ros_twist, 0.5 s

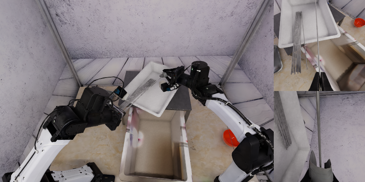R 447 -32 377, 64 75 -18, 14 12 98, 21. L 186 152 374, 58 -47 -67, -63 -78 1, 2. Camera -150 43 883, 67 9 -74, 9 -100 -4

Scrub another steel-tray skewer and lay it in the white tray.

right_twist: {linear: {x: -0.107, y: 0.082, z: -0.002}, angular: {x: 0.02, y: 0.02, z: 0.00}}
right_gripper: {position: 0.018}
left_twist: {linear: {x: -0.007, y: 0.004, z: 0.006}, angular: {x: -0.02, y: -0.02, z: 0.00}}
left_gripper: {position: 0.000}
